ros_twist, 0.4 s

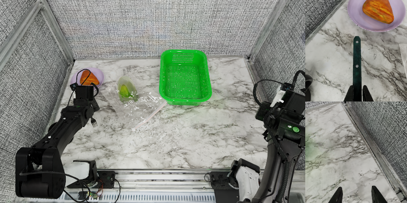R 214 -412 235, 69 -32 -65, -42 -91 0, 36. L 309 361 122, 60 36 -71, 52 -85 0, 11. Camera -174 17 863, 56 3 -83, 1 -100 -3

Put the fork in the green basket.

right_twist: {linear: {x: 0.000, y: 0.000, z: 0.000}, angular: {x: 0.00, y: 0.00, z: 0.00}}
right_gripper: {position: 0.036}
left_twist: {linear: {x: 0.059, y: -0.112, z: 0.047}, angular: {x: 0.05, y: -0.11, z: -0.22}}
left_gripper: {position: 0.004}
